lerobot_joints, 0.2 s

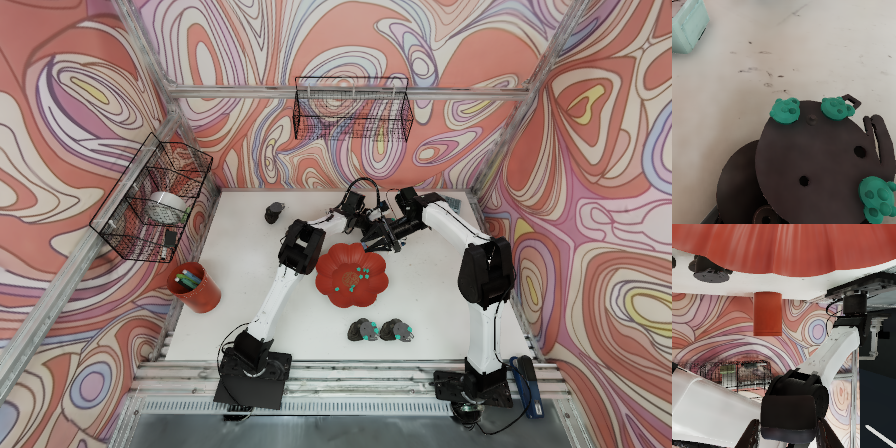R joints 24 124 106 -68 -66 95, 329 12 191, -34 85 -40, -93 -38 0, 30. L joints -25 152 118 -10 37 29, 539 -55 16, 27 -79 -56, -94 -34 3, 56. Camera -143 55 895, 61 7 -79, 10 -99 0
{"right_j1.pos": 24.3, "right_j2.pos": 123.6, "right_j3.pos": 106.3, "right_j4.pos": -68.3, "right_j5.pos": -65.8, "right_j6.pos": 94.5, "right_grip.pos": 32, "left_j1.pos": -24.8, "left_j2.pos": 152.1, "left_j3.pos": 118.4, "left_j4.pos": -10.3, "left_j5.pos": 37.2, "left_j6.pos": 29.0, "left_grip.pos": 60}

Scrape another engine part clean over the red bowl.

{"right_j1.pos": 24.3, "right_j2.pos": 123.6, "right_j3.pos": 106.3, "right_j4.pos": -68.3, "right_j5.pos": -65.8, "right_j6.pos": 94.5, "right_grip.pos": 0, "left_j1.pos": -24.5, "left_j2.pos": 144.2, "left_j3.pos": 125.9, "left_j4.pos": -21.0, "left_j5.pos": 40.5, "left_j6.pos": 30.7, "left_grip.pos": 17}
